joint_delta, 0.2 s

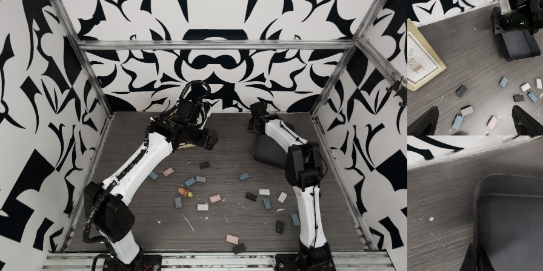R joints 14 138 117 -37 18 24, 590 -222 62, 56 -19 -81, -28 -96 3, 2. L joints -29 99 99 -48 7 -6, 386 49 259, 49 -44 -75, -50 -85 17, 86. Camera -112 65 900, 62 -1 -79, -1 -100 1

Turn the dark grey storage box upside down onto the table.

R522433493490461575498 L500500500500500500499
